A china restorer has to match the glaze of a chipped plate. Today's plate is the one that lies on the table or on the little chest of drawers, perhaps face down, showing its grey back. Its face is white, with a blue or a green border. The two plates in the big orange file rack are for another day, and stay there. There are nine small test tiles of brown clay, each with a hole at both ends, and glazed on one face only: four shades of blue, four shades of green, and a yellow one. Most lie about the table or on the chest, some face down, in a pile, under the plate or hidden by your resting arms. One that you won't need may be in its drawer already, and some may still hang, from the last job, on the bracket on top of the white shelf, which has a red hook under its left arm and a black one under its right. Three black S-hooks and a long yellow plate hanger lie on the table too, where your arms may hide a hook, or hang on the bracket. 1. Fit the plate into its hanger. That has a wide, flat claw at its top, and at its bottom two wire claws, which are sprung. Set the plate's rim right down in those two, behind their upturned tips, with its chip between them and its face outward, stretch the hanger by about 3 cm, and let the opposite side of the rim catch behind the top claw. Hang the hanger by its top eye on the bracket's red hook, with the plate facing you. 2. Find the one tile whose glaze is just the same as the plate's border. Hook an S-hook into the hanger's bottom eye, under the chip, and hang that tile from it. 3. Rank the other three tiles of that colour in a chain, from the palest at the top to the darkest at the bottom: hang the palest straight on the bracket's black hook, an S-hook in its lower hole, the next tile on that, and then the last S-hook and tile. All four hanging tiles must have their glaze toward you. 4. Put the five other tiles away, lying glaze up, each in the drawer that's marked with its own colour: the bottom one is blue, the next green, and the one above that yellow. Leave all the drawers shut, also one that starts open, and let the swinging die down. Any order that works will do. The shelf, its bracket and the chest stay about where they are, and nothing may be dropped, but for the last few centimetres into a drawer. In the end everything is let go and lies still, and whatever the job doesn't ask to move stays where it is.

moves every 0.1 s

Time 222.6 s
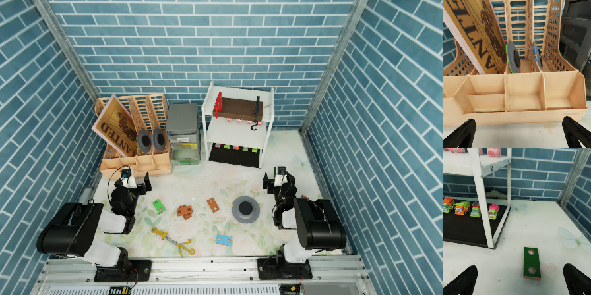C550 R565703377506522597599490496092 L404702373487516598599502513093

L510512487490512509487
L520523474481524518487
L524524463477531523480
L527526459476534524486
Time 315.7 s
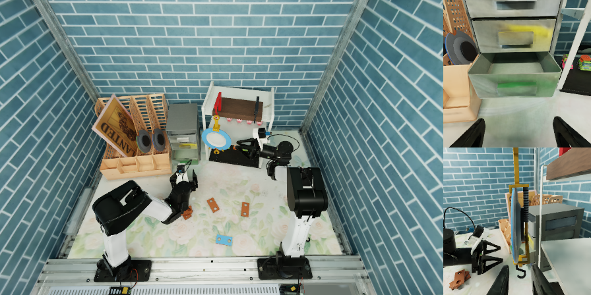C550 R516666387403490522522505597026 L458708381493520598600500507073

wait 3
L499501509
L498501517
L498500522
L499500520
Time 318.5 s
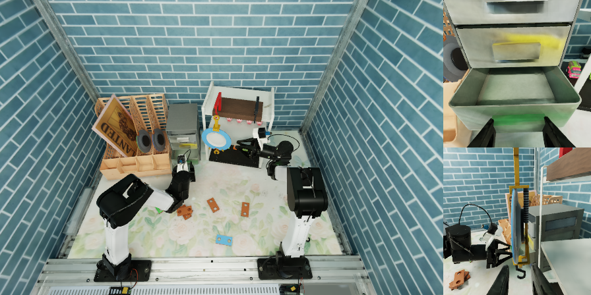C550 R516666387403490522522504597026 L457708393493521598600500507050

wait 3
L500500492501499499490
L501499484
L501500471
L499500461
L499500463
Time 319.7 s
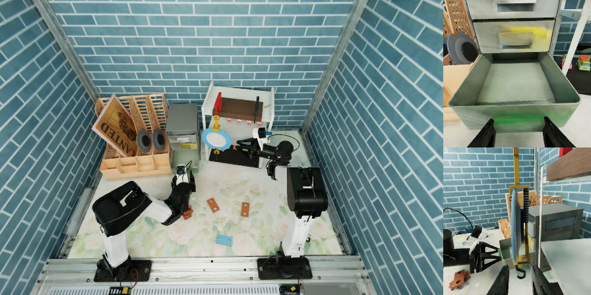C550 R516666387403490522522504597026 L458708379493520598600500507050

L498499482
L498499484
L498499484
L499499484499500499490
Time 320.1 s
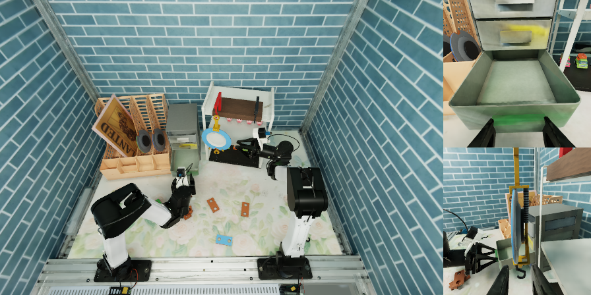C550 R516666387403490522522504597026 L458708376493520598600500508050

L499499483
L499500484
L499500486
L499500490
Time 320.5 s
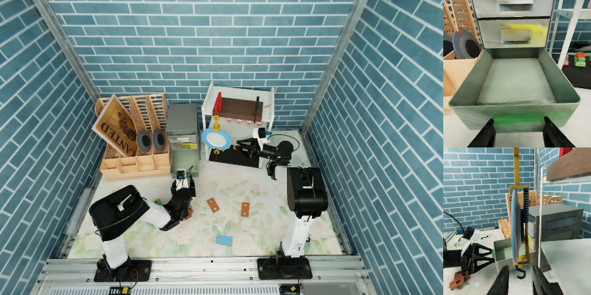C550 R516666387403490522522504597026 L458708374492520598600500508050

L499500492
L498500492
L498500492499501500517
L499500492499501499517
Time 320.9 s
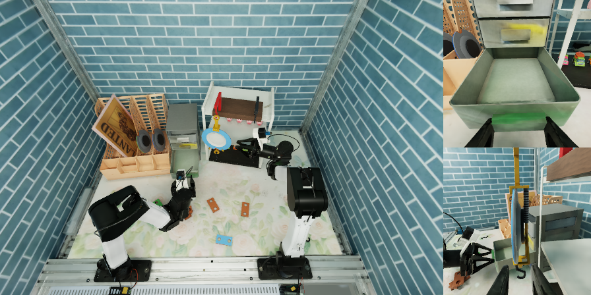C550 R516666387403490522522504597026 L458708373493520598600500508053

L499500494499501500513
L500497498
L499496500
L500497500
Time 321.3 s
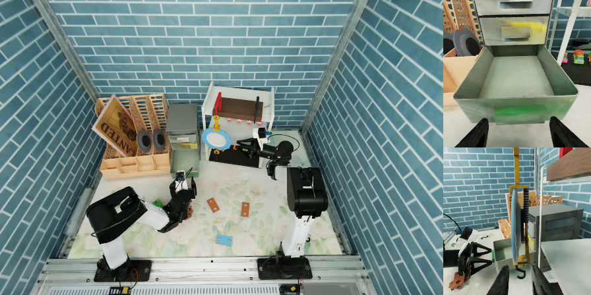C550 R516666387403490522522504597026 L458708372493521597600500507066

hold
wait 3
R496521483496499490507 L492501487492497500500
R493541467491498479507 L483503473483494500500
R492548446489498468513 L474506467472489494494
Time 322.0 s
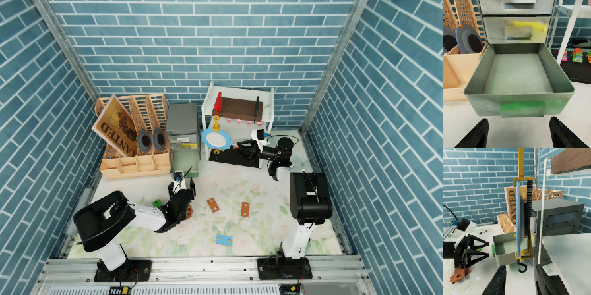C550 R516667385403497524524502597034 L457705368493528596600496508065

R491554432488496461509 L465515466464484491494
R490566422485497453514 L464526469458482490491
R491569411484498447509 L463532466454482490494
R492569397484497441510 L461532464452482489500
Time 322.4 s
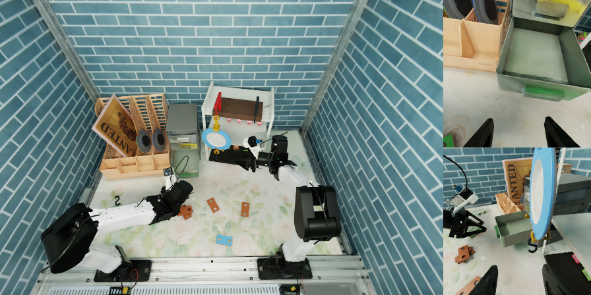C550 R513675377406521527528501596050 L450706361487558581596487525055

R495568389484496437505 L463529461452483488500
R499570388482496437500 L466526460453484487500
R507573397481498440500 L470522459454485486500
R515575414480502446500 L473519459455485485500
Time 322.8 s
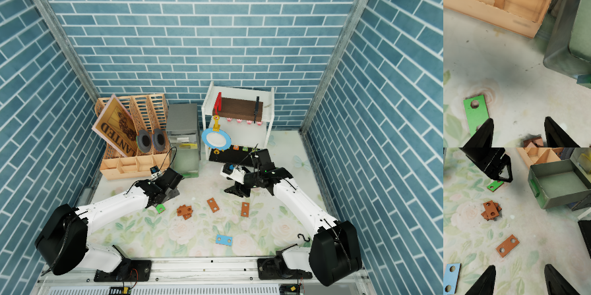C550 R506687347429568519519493598054 L440711353487587548588487546055

R517571427481506450500 L475517460455486485500
R515560433484507454500 L475517464457486486500
R514550437488508458500 L474516468459485486500
R514544443490508461500 L484511474470490490500
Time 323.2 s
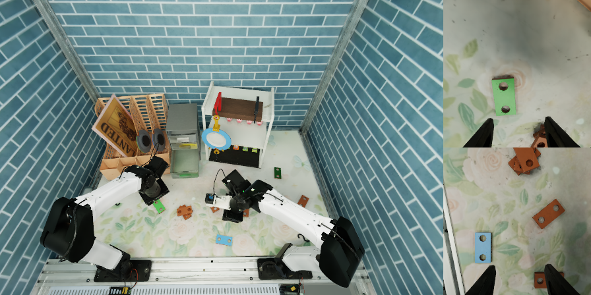C550 R504702325464593509513495599054 L431714347496599514575494565055

R513543447490508462500 L494505480480496494500
R513537455491506467500 L502501484488501497500
R509528462493505472500 L502500490492502498500
R509515477496505482500 L501501493494501500500
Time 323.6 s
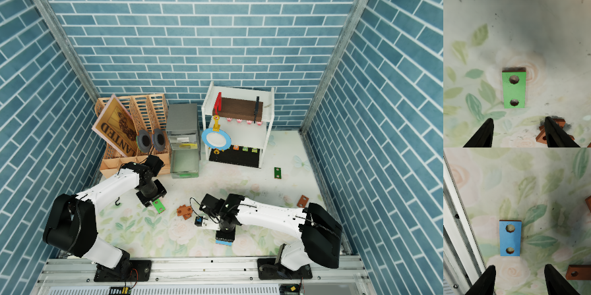C550 R504712311493600503511497599054 L431715344501600504574496567055

R510507487497505489500 L500501494494501500500
R512503493497505493500 L499501495495500501500
R511502495497504495500 L499500497
R509502494497503496500 L499500498
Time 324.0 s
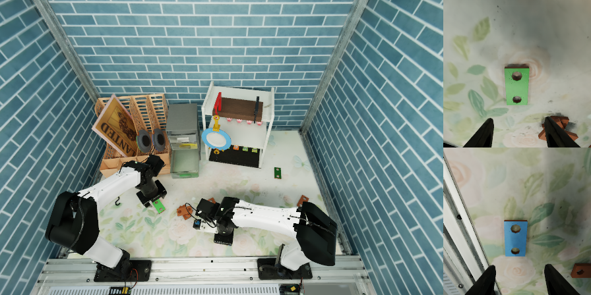C550 R504713310497600504513497599054 L431715342501600500574500567055

R509502494497502496500
R508502495497502496500
R506502496498501497500
R503502497
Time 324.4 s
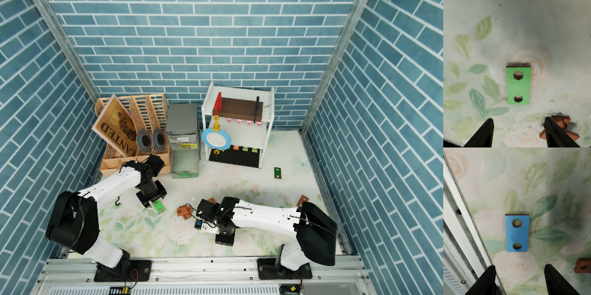C550 R506713309500600503515498599054 L431715342500600499574500567055

R501502499
hold
hold
hold
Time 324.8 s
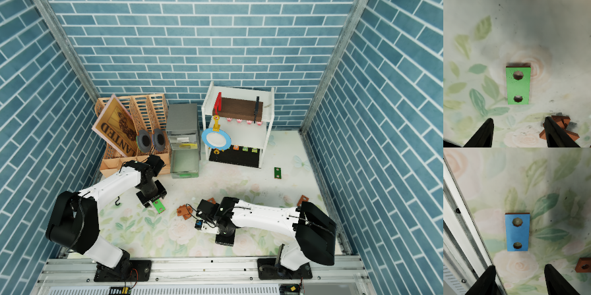C550 R506713309501600502515498599054 L431715342500600499574500567055

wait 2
L500511504503500499500
L501520507504501499500
L501526507504501499500
L501522504
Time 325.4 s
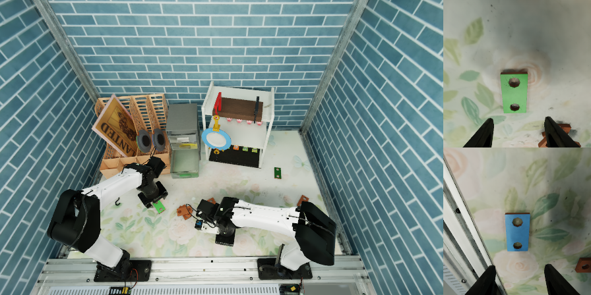C550 R506714309501600502515498599054 L432719343501600501574498567055

L500518503
L500516501
L499518498
L498517497499501501500
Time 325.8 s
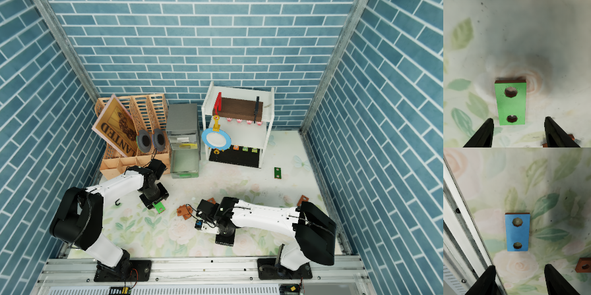C550 R506714309501600502515498599054 L432722344502600503575497567055

L498515497
L498512497
L497512495
L497512494499501501500
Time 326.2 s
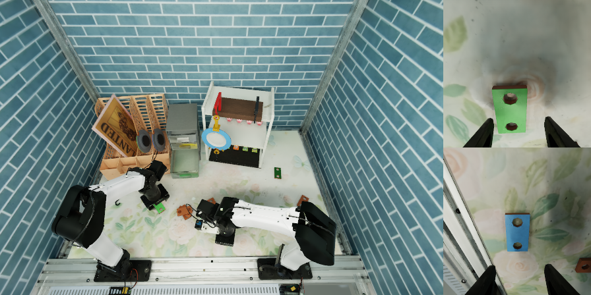C550 R506714309501600502515498599054 L432725344501600503575497566055

L497513493
L497511494
L497508495
L498506496
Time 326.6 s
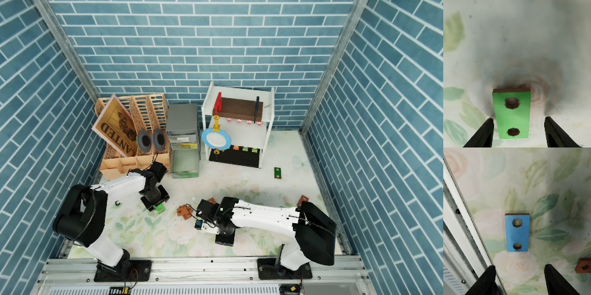C550 R506714309501600502515498599054 L432727344501600502575497566055

L498505496
L497505495
L497505495
L498505495498500501495
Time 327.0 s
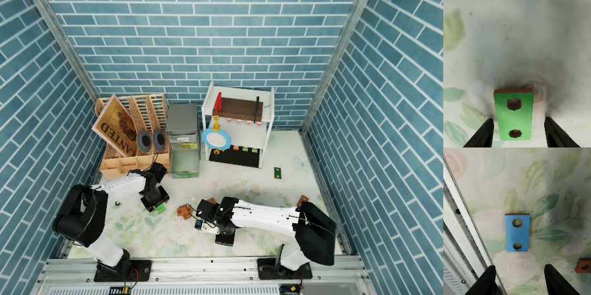C550 R506714309501600502515498599054 L431728343501600502575498566054

L498503498499500501495
L499501499500500501490
L499500500500500501490
L499500500500500501490
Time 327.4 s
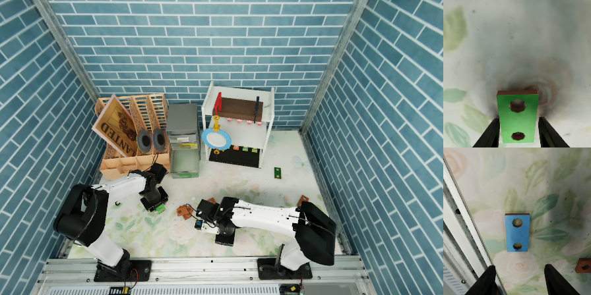C550 R506714309501600502515498599054 L431728343500600501575499566041

L500500501500500500490
L500500500500500500490
L500500500500500500490
L500500500500500500490
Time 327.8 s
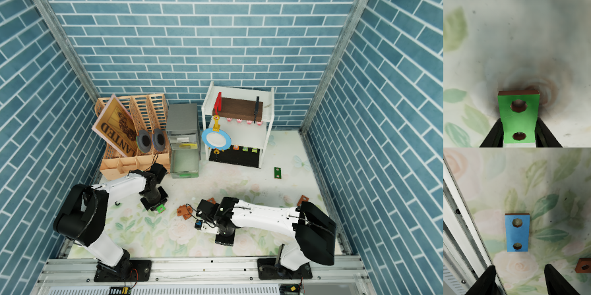C550 R506714309501600502515498599054 L431728343500600501575499566034

L500500500500500500495
L500500500500500500495
L500500500500500500495
L500500500500500500505
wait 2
R501500499 L500483497498498501500
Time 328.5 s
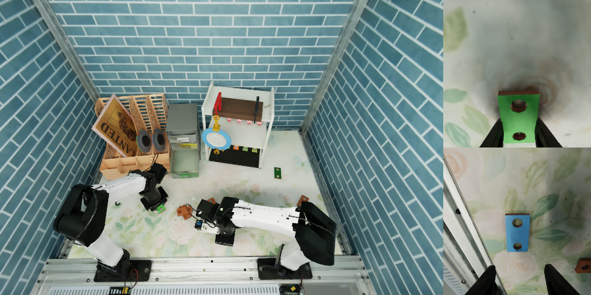C550 R506714309501600502515498599054 L431728343500600501575499566033

L500467495497496501500
L508450511501485500500
L517439528507474499500
L525437541511465498500
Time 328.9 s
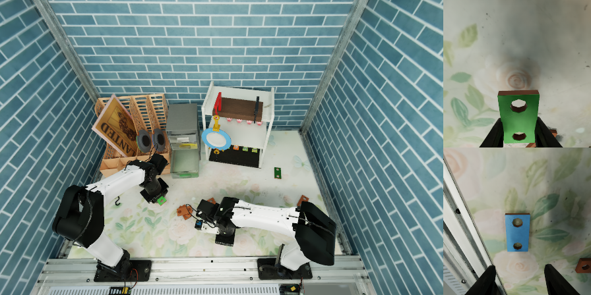C550 R506714309501600502515498599054 L433718348500600503568498573033

L528442543512460498500
L528453543509459498500
L528462543507459498500
L530470547505467499500
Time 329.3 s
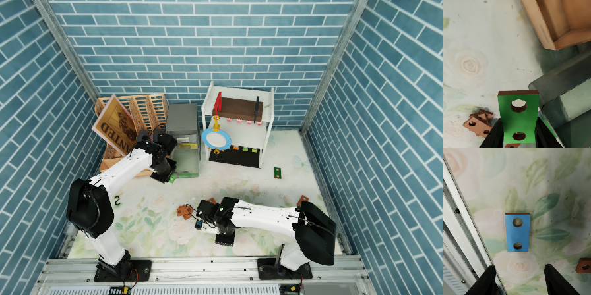C550 R506714309501600502515498599054 L445699368500598519535482592033

L532475550504474500500
L531484550502484500500
L530490547501491500500
L521504533500495500500
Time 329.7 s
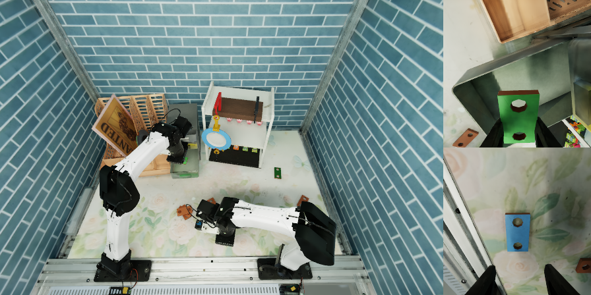C550 R506714309501600502515498599054 L456695389499597525520476595033

L516514522500497500500
L507525506
L505528503
L504528502
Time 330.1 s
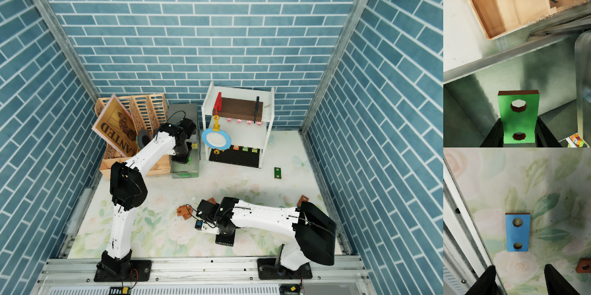C550 R506714309501600502515498599054 L458702392497597523519478596033

L504526501
L505515503503499498500
L505508503503499498500
L506498504504500498500
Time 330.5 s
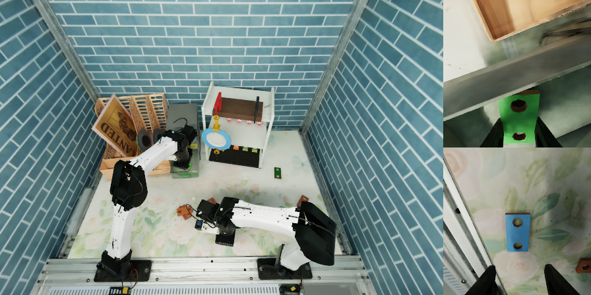C550 R506714309501600502515498599054 L457712391496598520519481596033

L505495503503500498500
L505495501
L504495501
L504495500
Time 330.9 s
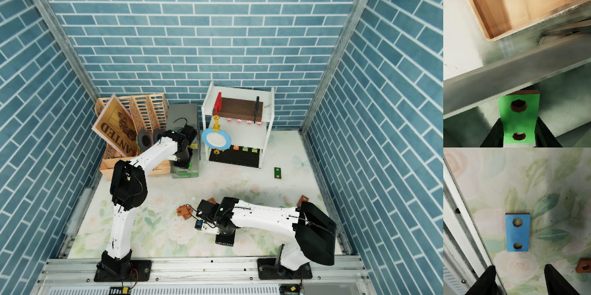C550 R506714309501600502515498599054 L458712391496598521519480596033

L504495500
L504495500502500499514
L503496500501500499511
L503495499501500499507
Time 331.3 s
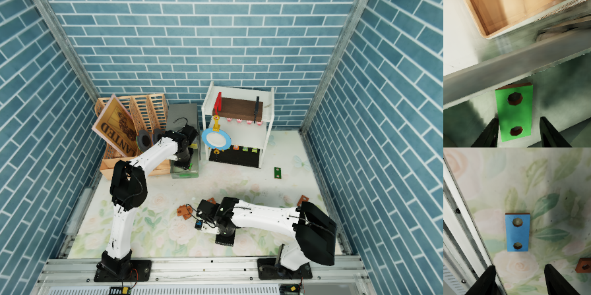C550 R506714309501600502515498599054 L458712392497597523519478596045

L501497498
L499497498
L499496499
L500496499
